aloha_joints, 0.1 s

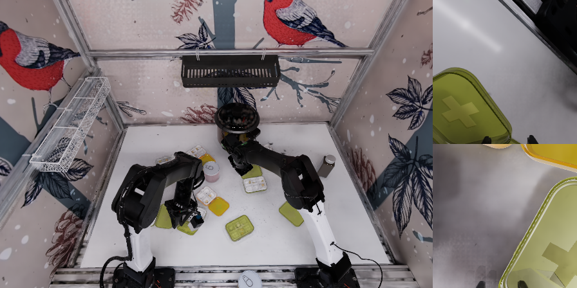R joints 35 135 108 -47 18 89, 453 -50 19, 39 -10 -92, -78 -56 -27, 22. L joints -27 110 71 -87 5 117, 171 204 65, -55 20 -81, -47 73 50, 24. Camera -133 59 872, 65 0 -76, 0 -100 -1
[-0.468, 1.913, 1.239, -1.526, 0.090, 2.044, 0.26, 0.614, 2.361, 1.884, -0.826, 0.318, 1.552, 0.24]

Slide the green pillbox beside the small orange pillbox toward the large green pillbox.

[-0.478, 1.833, 1.158, -1.448, 0.088, 2.041, 0.26, 0.612, 2.369, 1.885, -0.837, 0.320, 1.551, 0.25]
